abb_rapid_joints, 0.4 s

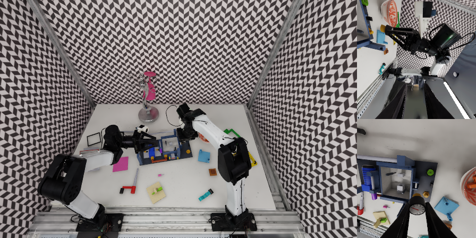R joints 28 113 99 -63 -6 14, 373 -85 115, 14 19 -97, 27 -95 -14, 31. L joints -14 94 41 54 76 -105, 299 61 213, 0 -100 0, 26 0 96, 32. Camera -107 -60 880, 63 0 -77, 0 -100 -1
T_ROB_R: MoveAbsJ [28.3,113.3,99.1,-62.6,-5.6,13.8], vmax, fine, tool0;
T_ROB_R: g_MoveTo 31.0;
T_ROB_L: MoveAbsJ [-14.3,94.0,40.8,54.0,76.0,-105.2], vmax, fine, tool0;
T_ROB_L: g_MoveTo 32.3;

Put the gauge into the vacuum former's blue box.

T_ROB_R: MoveAbsJ [29.1,118.3,101.3,-71.0,0.7,10.0], vmax, fine, tool0;
T_ROB_R: g_MoveTo 20.2;
T_ROB_L: g_MoveTo 32.6;
